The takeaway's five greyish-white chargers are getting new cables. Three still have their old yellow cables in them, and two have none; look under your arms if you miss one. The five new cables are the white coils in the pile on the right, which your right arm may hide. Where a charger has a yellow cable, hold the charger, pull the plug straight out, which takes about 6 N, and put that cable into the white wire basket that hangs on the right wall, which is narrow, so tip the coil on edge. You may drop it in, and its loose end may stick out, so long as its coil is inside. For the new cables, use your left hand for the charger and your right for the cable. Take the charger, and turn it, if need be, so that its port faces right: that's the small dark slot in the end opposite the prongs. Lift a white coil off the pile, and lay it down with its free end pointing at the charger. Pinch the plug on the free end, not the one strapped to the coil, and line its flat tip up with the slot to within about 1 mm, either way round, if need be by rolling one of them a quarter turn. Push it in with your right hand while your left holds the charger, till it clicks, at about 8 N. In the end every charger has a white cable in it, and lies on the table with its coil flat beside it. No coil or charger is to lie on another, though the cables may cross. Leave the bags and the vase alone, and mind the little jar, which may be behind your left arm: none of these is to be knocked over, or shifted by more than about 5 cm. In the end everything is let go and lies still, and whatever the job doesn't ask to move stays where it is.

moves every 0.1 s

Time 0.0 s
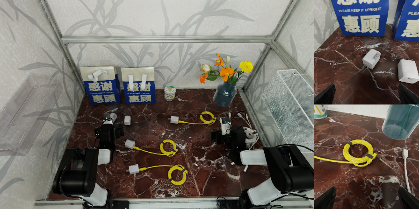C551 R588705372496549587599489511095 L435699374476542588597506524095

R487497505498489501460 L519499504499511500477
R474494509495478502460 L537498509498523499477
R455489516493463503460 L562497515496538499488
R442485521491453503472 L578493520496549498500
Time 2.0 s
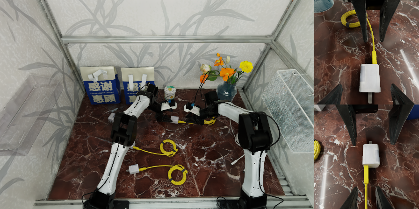C551 R542706387426566513518500598028 L523707392580559490487502401073

R497500498 L500497493495502497500
L500497494496502496500
L500499495496501497500
L499502496497501498500
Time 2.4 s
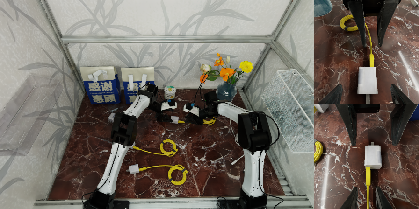C551 R542706387425565512516501599028 L524705391582556488485501401073

L498503498
L498503500
L499501501
L500499502
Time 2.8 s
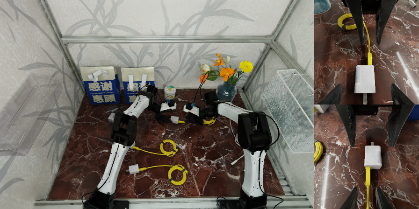C551 R542706387425565512516501599028 L523707390582556486485498401073

L501498502
L501498502
hold
hold
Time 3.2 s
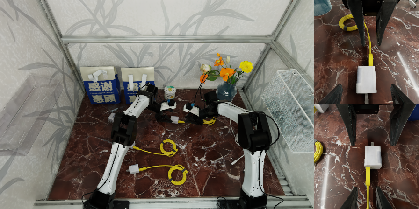C551 R542706387425565512516501599028 L523706391582555487485499401073

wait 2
R491505502 L501512500
R482510504 L503523500501499501500
R481516504 L503527499
R485521504 L502526499
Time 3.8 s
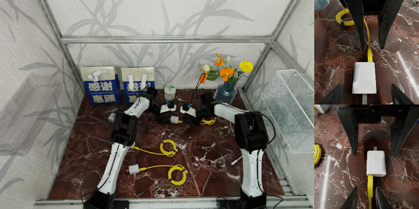C551 R537709386424565510514501599028 L523711390582556486485498401073

R495519505501503498500 L503513502
R501517506501503498500 L503508501
R503513503500503498500 L502506499
R503512501499503498500 L501507498
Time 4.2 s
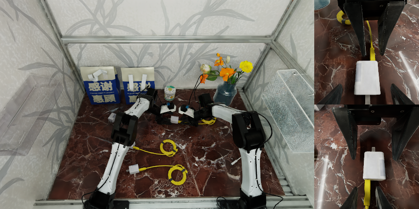C551 R535711388424564512515499599028 L523713391583555488485501401073

R503510499498503498500 L501506498
R503509499498502498500 L501506498
R503509498498502498500 L500505498
R503509498498502498500 L500504499
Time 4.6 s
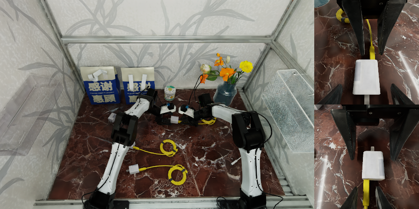C551 R535712388425565512515499599028 L523714391582556488486499401073

R503509498498502498500
R502506499
R501503500
hold
